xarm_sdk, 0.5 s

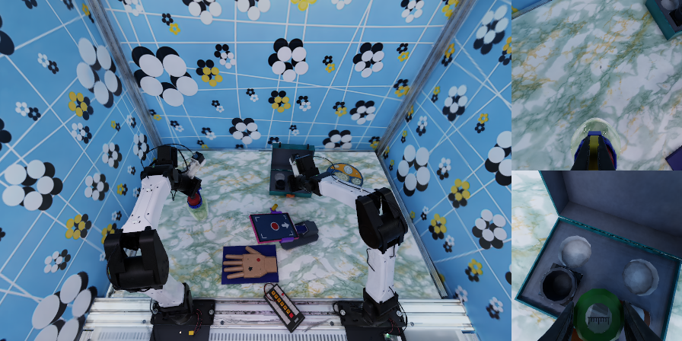R 490 -97 73, 61 19 -77, 29 -96 -1, 45. L 387 292 181, 47 -28 -83, -50 -87 1, 8. Camera -119 67 883, 64 0 -77, 1 -100 0
right.set_servo_cartesian([490.2, -96.8, 72.6, -179.2, -39.4, 16.3])
right.set_gripper_position(419)
left.set_servo_cartesian([386.6, 292.5, 181.5, 179.5, -33.4, -29.6])
left.set_gripper_position(70)

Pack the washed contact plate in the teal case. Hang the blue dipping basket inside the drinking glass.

right.set_servo_cartesian([528.2, -135.1, 86.5, -179.5, -43.9, -2.2])
right.set_gripper_position(0)
left.set_servo_cartesian([386.0, 292.3, 187.6, 180.2, -34.3, -29.8])
left.set_gripper_position(0)
